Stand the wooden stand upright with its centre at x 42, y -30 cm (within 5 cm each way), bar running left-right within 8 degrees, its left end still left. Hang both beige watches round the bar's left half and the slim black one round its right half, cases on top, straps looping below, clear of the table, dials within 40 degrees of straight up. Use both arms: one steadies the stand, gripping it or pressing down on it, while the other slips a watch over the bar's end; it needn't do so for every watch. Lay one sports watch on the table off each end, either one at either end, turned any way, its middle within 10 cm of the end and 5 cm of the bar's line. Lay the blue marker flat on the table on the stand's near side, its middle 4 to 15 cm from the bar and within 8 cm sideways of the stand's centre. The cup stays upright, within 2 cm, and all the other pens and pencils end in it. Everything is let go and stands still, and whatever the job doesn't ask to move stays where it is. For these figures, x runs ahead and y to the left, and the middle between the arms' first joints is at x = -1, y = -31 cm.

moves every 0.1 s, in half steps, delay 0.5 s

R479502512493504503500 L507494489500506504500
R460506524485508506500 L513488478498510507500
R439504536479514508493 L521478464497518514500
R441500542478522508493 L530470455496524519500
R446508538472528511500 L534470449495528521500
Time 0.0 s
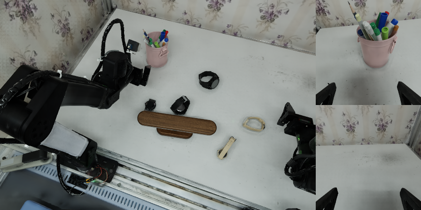C560 R611655335529521593595504469095 L477658385534542584591506460094

R477514517478528508500 L527478464496522517500
R476518516475530507489 L524484463496522517500
R468524516471530509489 L527486458494524519500
R444518532469528509494 L534476449495528521500
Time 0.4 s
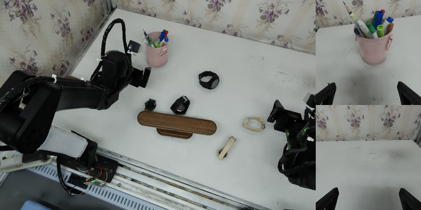C560 R598655342528530591595504470088 L479655380537546581588511454094

R463514520477522507500 L529472463499522513500
R468522512472526506488 L525476465497522516500
R464526512468526506488 L525486459494524519500
R442520526469526508493 L532480449495528521500
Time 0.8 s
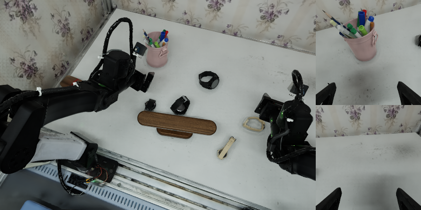C560 R591656346534540585592504461078 L482655374541551576582516445094

R456514514476520505500 L526476462499522513500
R464520507474524505488 L524480461497522514500
R460524509470526505489 L522486457496524517500
R441518524468524506494 L531482447496528519500
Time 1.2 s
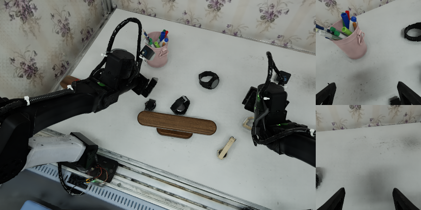C560 R580657353538553576588503453067 L487652367545558568572522434094

R456514508475518503500 L524478461499522513500
R461518500473520502491 L522480462499522513500
R461520500468522501492 L521484458497522516500
R441516520467524502500 L530482448498526518500
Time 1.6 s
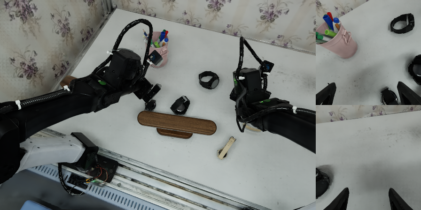C560 R573659358541562567585501447055 L490652362547563562564525427094

R458514503472518500500 L520482463499520513500
R461518493470518501500 L519486465499520515500
R458522490464520501500 L517492461498520518500
R438518511463520505500 L527490451497526520500
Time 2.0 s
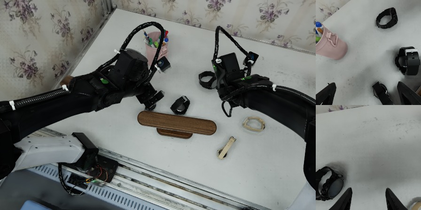C560 R563660364542571557581499441048 L494651355549568554552527419094

R442524498465516503500 L533494440495530526500
R461526476463514499500 L535498433494534530500
R489520459468510495500 L536506426494538534500
R505514457474508493500 L531510429493536533500
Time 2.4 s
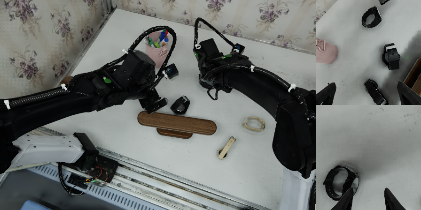C560 R554660371543577546576496435048 L498650348550573547540529413094

R513512456480504493500 L517510449497526527500
R508506471487502494500 L510510458498520522500
R505508479492502495500 L508508465499518520500
R504502481493502494500 L513504467497518516500
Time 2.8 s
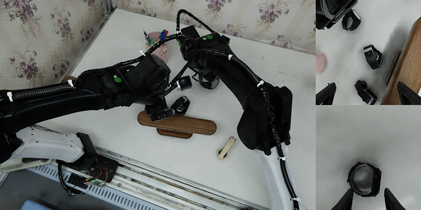C560 R543662377541583538573495431048 L506650337549580534518529406094

R503502486494502496500 L514502474499516513500
R501500491 L511500479500514511500
L508498482501510508500
L509498484500508506500
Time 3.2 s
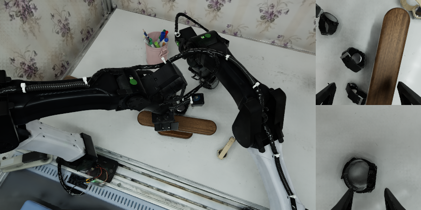C560 R544663373543585531571489431048 L509652329542587525501527404094

R501506502 L509496484500508506500
R501506502 L510496486498508507500
L511498483498510507500
L508496486500508506500
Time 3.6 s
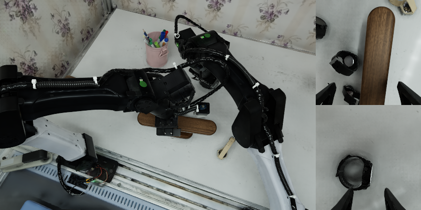C560 R545663371544585529571487430048 L511654325539590521493526404094

L505496490500506504500
L502492495
L503492497
L504492499
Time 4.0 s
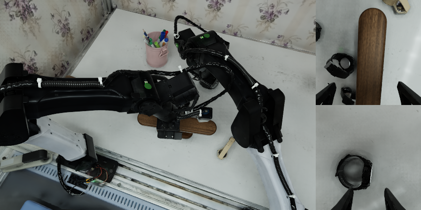C560 R545663371544585528571486431048 L512655323537591519489525404094

L504492499
L504494499
L501496497
hold
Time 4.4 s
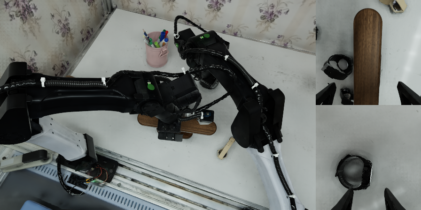C560 R545663371545585528571486431048 L512655322536591519487525404094

hold
hold
hold
hold
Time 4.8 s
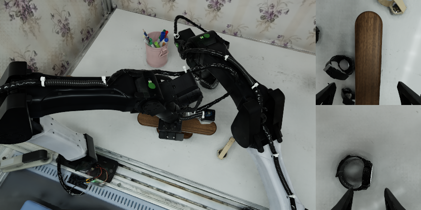C560 R545663372545585529571486430048 L512654322536591519486525404094

R505514507500502500500 L493508503502502499493
R509526514500506500500 L483516506500502500493
R515534516500506500500 L476528511500502500486
R516532515 L475534512499502498489
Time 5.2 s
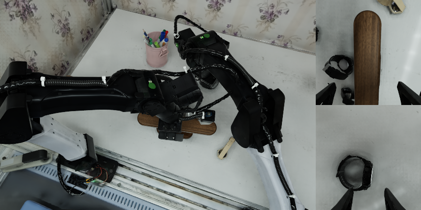C560 R545663372545585529571487430048 L512654322536592518486525404094

R518518513 L480528514500502496494
R519510512 L489516511502502493500
R522504513 L499512509501502491494
R519504512 L501512508501500491494
R519504512 L501516508500500494500
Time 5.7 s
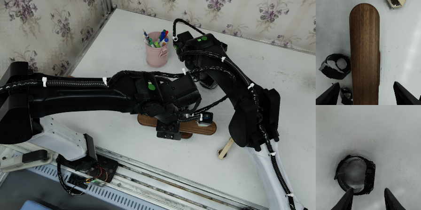C560 R545669373545585528570485430048 L509659323533593518484524404077

R519502512 L499518509500498494500
R519498512 L498516507
R519498510 L498516507
R516492509 L498512505
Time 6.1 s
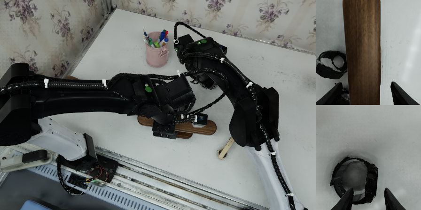C560 R546672373546585527569485429048 L508661323534592518483525405072

R514486508 L498510505
R511484507 L495510504
R511482507 L494510502
R512482504501500502493 L494512502497498499493
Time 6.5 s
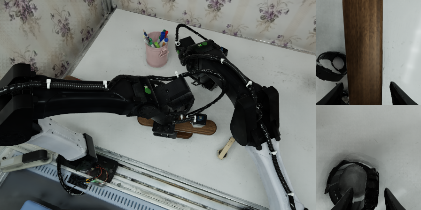C560 R547675374546585527569486429048 L509662324535592518483525405072

R512482504501500502493 L494508502497500499493
R510482505501500502486 L499502503499500498486
R506484504503500501486 L501498502501500497486
R501484502503500501486 L502498499501500497486
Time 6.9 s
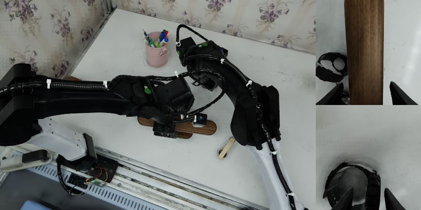C560 R547675375546585528569486429046 L509663324536592518483525405070

R496484501503500501486 L499498498500500500486
R496484501503500501486 L499498496500500500486
R496486501503500501488 L499498498500500500493
R496488501503500501490 L497498499500500500493
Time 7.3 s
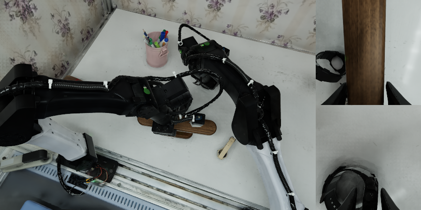C560 R549675375546585527569485429030 L508664325536592518484525404053

R496490501503500501494 L497498499500500500493
R496492501503500501494
R498494501501500502493
hold
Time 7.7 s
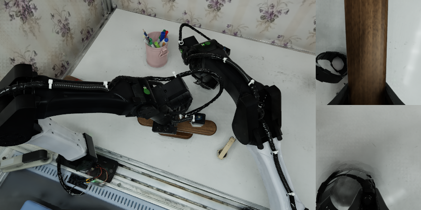C560 R549675375546585527569485429017 L508664325536591518484525405049

hold
hold
R497504499
hold
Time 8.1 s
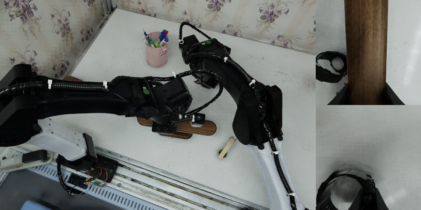C560 R549673375546584528569486429017 L508664325536591518484525405049

hold
R500504500
R500504500
R500504500
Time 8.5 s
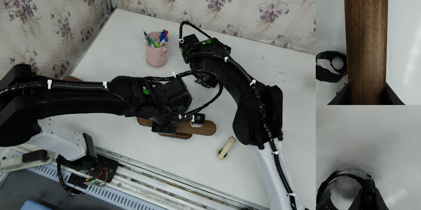C560 R549673375546584528569486429017 L508664325536592518484525405049

R500506500
R500506500
R500506500
R502490499
R501474497
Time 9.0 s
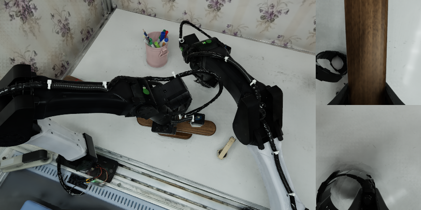C560 R549672375545585528569487429017 L508664325536592518484525405049

R509470495499488498490
R519478488499476496490
R530492482498462494490
R532484499506452498490
R532480516513446501490
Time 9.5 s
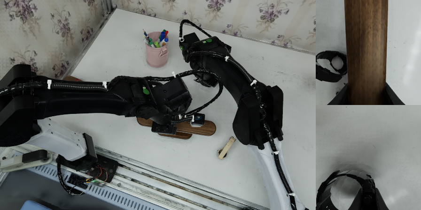C560 R549670376545585529569488428017 L508664325536592518484525405049

R528482524513442501490
R524488523513440501490
R521492522513438501490
R520492518513436501490
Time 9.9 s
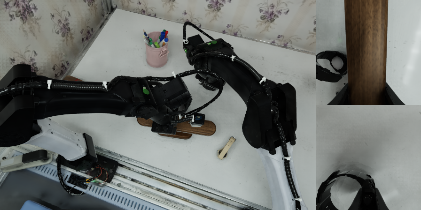C560 R554669368543585530579481442017 L508664325536592518484525405049

R520488518513436501490
R518486519513436501490
R517486517513436501490
R518488514513434500490
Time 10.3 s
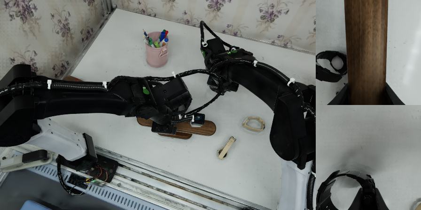C560 R560668367534585539591481462017 L508664325536592518484525405049

R517488511513434500490
R516488509513434500490 L502492499
R515488507513434500490 L502486499
R515488505513432501490 L503458507
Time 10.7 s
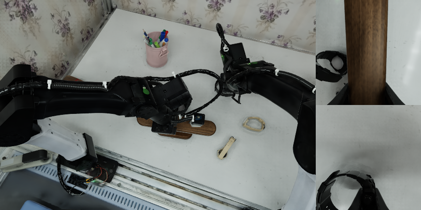C560 R567669365520585548598482492017 L508664325536592518484525405049

R514490503513432501490 L508430514500502500490
R509490501513436501490 L516408526
R503490501511442500490 L519404538502506495490
R500490500511446500490 L513416540500508500490
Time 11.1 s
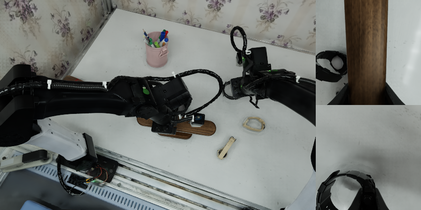C560 R572669364508585552597481515017 L508663325536592518484525405049

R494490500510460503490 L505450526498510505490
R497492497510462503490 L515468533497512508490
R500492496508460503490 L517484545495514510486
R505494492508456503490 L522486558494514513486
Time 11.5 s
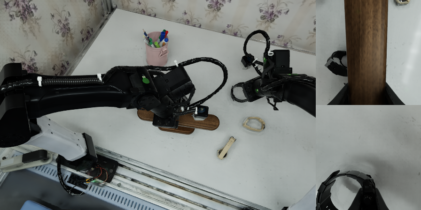C560 R578668363495585553590481540017 L510651328538591519485526405049

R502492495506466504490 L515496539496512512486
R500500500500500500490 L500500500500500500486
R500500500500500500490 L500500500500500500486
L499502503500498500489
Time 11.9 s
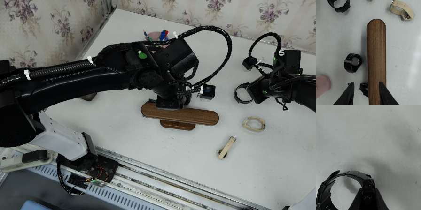C560 R580668362485584552580479556017 L514639337541589519483528405030

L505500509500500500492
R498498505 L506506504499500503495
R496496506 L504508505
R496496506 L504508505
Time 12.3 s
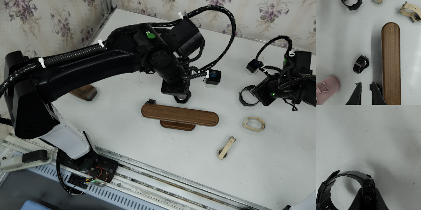C560 R583669360484585551577479560017 L515636340541589519482528406011

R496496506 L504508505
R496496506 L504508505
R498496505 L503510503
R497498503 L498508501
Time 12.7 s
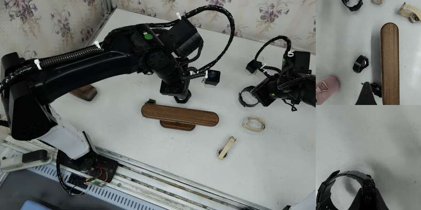C560 R583669360484585550577480560017 L516635340542589520482529406000

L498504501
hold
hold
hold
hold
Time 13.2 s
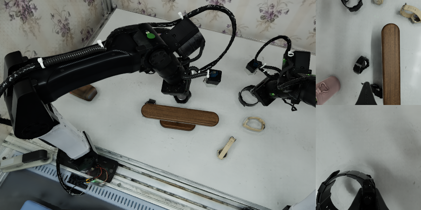C560 R582668361483584551577479560017 L516636341541589519482529406000

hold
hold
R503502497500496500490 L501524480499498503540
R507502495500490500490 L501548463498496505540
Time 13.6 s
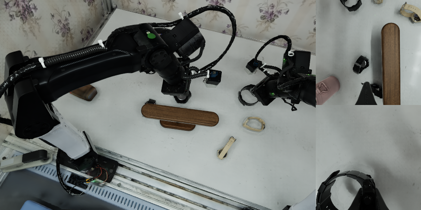C560 R582668361482584551577479560017 L516636341541589519482528406008

R507502495500488500490 L500564455496494506538
R515504494500478500490 L501572446496494506540
R519506493500472500490 L506560453500490500540
R519506493500468500490 L508550459501490497528
R519508495500460500490 L508526476502490495512
R518514491498452501490 L507506491503490492500
R521520488496446501490 L506496500505492492500
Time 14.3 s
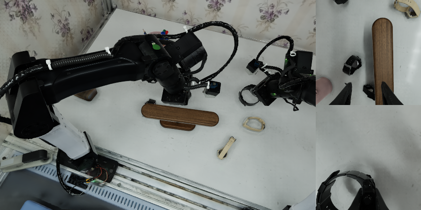C560 R584668361479583552573478565017 L515647334534593515480523405074

R521520481495442504490 L502496499504496494500
R507520480493456505490 L500498496
R500522477493458505490 L498498494
R495526474491462505490 L498498494
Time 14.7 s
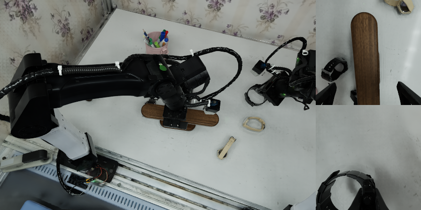C560 R588666361473582551562475574017 L516652329533593515482522404093

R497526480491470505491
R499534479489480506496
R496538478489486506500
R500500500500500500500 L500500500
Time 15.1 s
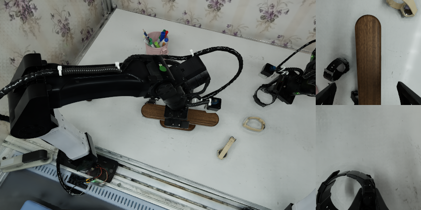C560 R593666361463581545545473585015 L516652329534593516483523404093

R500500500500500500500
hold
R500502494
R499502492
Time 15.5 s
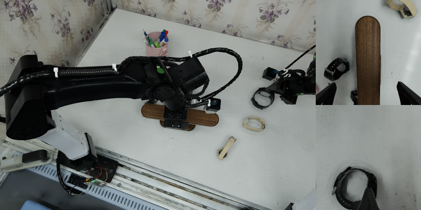C560 R593668360458581542533471590000 L516652329535592518484524404093

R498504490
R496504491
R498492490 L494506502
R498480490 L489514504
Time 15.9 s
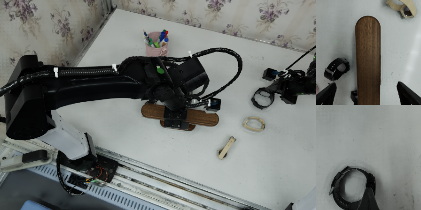C560 R594667361459580543533469589000 L516652329535592518484524404093

R504462483496500501521 L479530508500500500487
R510446481500500500521 L474536510501500497487
R514442482502500499516 L478530515502498495493
R513450482502500499524 L489522517502500495493
R508462482500500500523 L502516516502502493493
R504472483498498501512 L505514513502502495500
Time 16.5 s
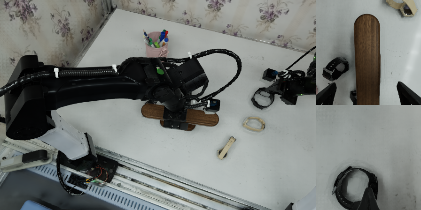C560 R593666359458581541534472590013 L514655329534593517484524404084

R506474487 L504516509
R507474491 L503516507
R505476492 L501514508
R503476492 L502518510
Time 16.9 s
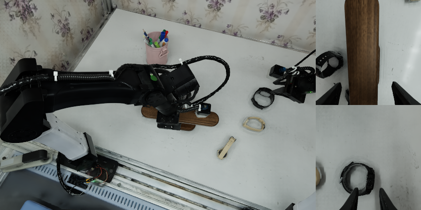C560 R595659357459581542534471589044 L511659330534592518485524404074

R504476494 L502520510
R503480497 L501518508
R504484500 L502516506
R503486501 L502514506
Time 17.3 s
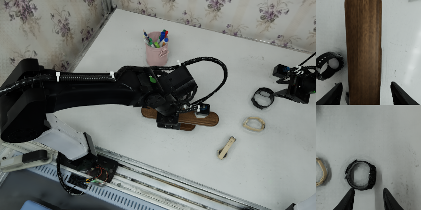C560 R596657355459581541534472590044 L511661331535592519485526404074

R503486503 L500514504
R503488503 L500514504
R501486504 L500514504496500501460
R501490504 L499512503496500501460
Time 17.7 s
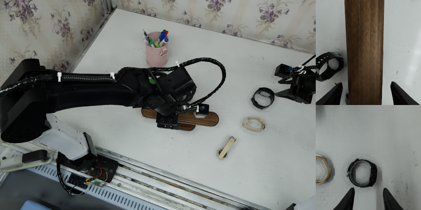C560 R596656354459582541534472590044 L511662331536591520486526405074

R501494502 L500508500498502501460
L499508498498502501460
L499508498498500501460
L499508498498500501460
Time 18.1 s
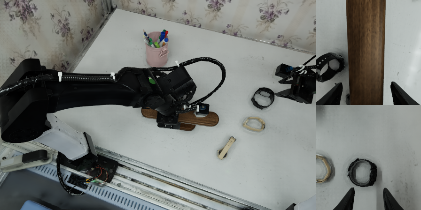C560 R597655354459581541534472590044 L511662332536591519486526405052

L499506498
L497506499
L497506499
L497506499
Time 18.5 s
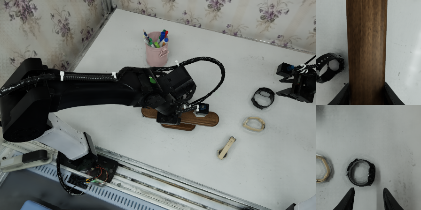C560 R597654354458581541533471590044 L512663332537591519485526405049

L499506498
L497506499
L497506497
L497506497
L497506497
L497506497
L497506497
L497506497
L497506497
L497498497
L497488497
L505460507
L510432515499502503490
L527398539499504503490
L545368558503508497490
L555372567506510493490
L549396561504512494490
L539420552502514499490
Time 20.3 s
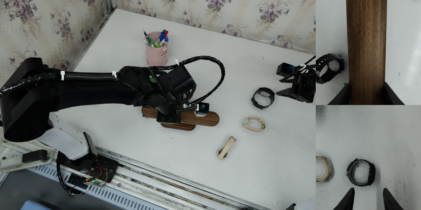C560 R597654354458581541533471590044 L512662333534592517485523404049

L522444530501512502490
L529450536504512499490
L536454544505512496490
L551452562506512493490
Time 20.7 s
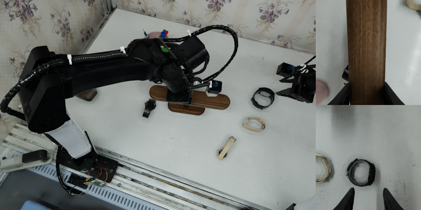C560 R597654354458581541533471590044 L521647344537592517483524404049

L541452551507508491490
L539464547507510491490
L540474545505512492490
L554484559505512492490
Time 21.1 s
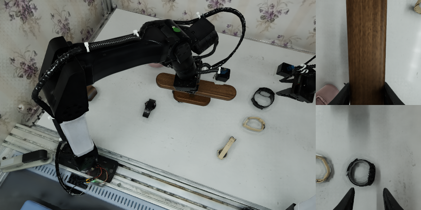C560 R597654354458581541533471590044 L525645351533593512477521405049

L541480546507510491490
L535490540508508493490
L535494536507510491490
L547500544508510488490
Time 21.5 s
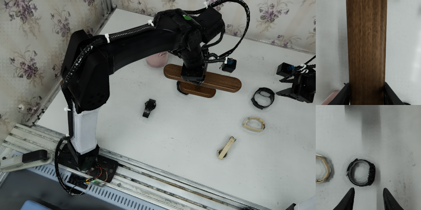C560 R597654354458581541533471590044 L532647361534593510474520406049

L543494539510508488490
L537488535510506488490
L534484532510506488490
L531492531508504488490
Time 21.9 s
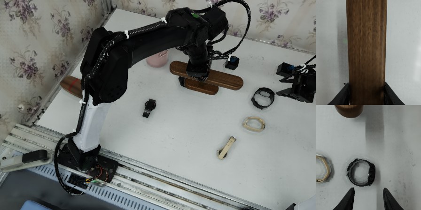C560 R597654354458581541533471590044 L536655367533594508470518406049

L528500530507504491490
L523500521506502493490
L517504517504502494490
L511508513
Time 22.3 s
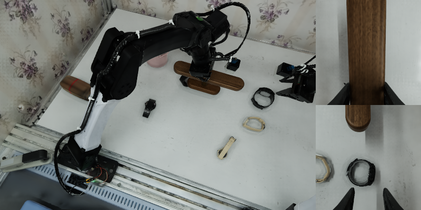C560 R597654354458581541533471590044 L540658371534594508468520407049

L508514510
L505520507
L502524506
L499526503
